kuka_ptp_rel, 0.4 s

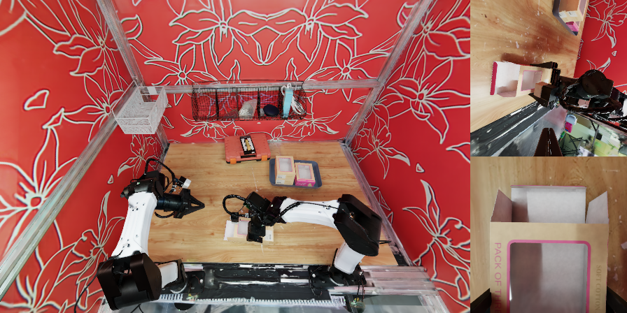R joints 56 98 57 -29 -9 -25, 183 16 40, 5 40 -92, 99 -13 0, 93. L joints 9 72 63 -81 55 -2, 208 198 222, 14 -81 -56, 12 -55 83, 0. Camera -135 55 868, 67 1 -74, -3 -100 -4

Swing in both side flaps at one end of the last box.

R: PTP_REL {A1 0.03, A2 -0.05, A3 -0.09, A4 0.12, A5 0.04, A6 0.00}
R: GRIP(87.8)
